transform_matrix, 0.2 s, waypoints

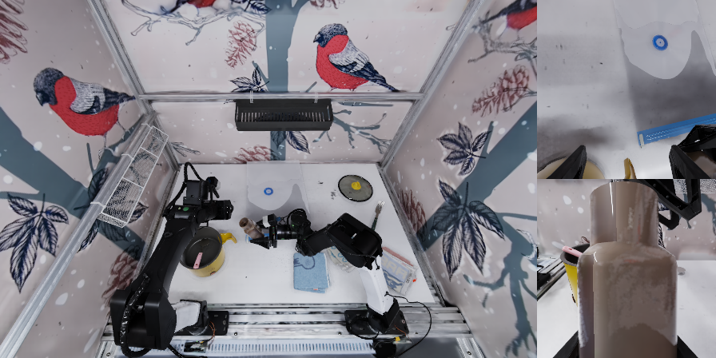R 280 121 112, -3 100 -2, 100 3 -2, 58. L 342 235 193, 57 -28 -78, -12 -96 25, 70. Camera -98 64 897, 64 0 -77, -1 -100 0
right matrix: 0.022 0.999 -0.029 0.280 0.016 0.028 0.999 0.121 1.000 -0.023 -0.016 0.112; gripper: 0.058
left matrix: 0.815 -0.124 0.566 0.342 0.047 -0.959 -0.279 0.235 0.578 0.254 -0.776 0.193; gripper: 0.070

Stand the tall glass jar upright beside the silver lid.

right matrix: 0.024 0.999 -0.028 0.280 0.016 0.027 0.999 0.121 1.000 -0.024 -0.016 0.112; gripper: 0.017
left matrix: 0.841 -0.160 0.517 0.287 0.082 -0.907 -0.413 0.192 0.535 0.390 -0.750 0.228
